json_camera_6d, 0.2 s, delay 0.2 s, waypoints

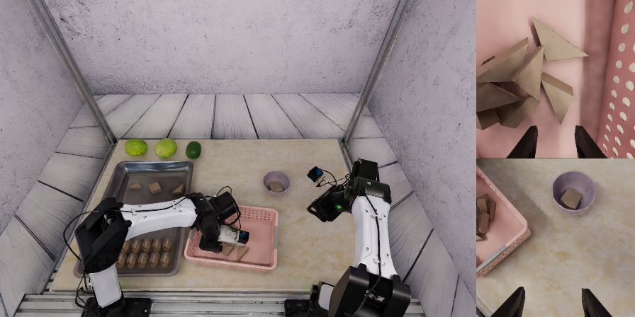R 249 145 802, -35 23 91, 78 -47 42, 54. L -68 294 865, 16 67 73, -15 74 -65, 35. Camera 887, -2 -67 -74
{"right": {"position": [0.249, 0.145, 0.802], "rotation": [-0.526, -0.851, 0.013, 0.776, -0.473, 0.417], "gripper": 0.054}, "left": {"position": [-0.068, 0.294, 0.865], "rotation": [0.976, 0.005, -0.219, -0.150, 0.744, -0.651], "gripper": 0.035}}

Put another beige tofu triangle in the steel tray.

{"right": {"position": [0.248, 0.145, 0.802], "rotation": [-0.526, -0.850, 0.015, 0.776, -0.473, 0.417], "gripper": 0.055}, "left": {"position": [-0.065, 0.296, 0.863], "rotation": [0.973, 0.004, -0.233, -0.159, 0.742, -0.651], "gripper": 0.034}}
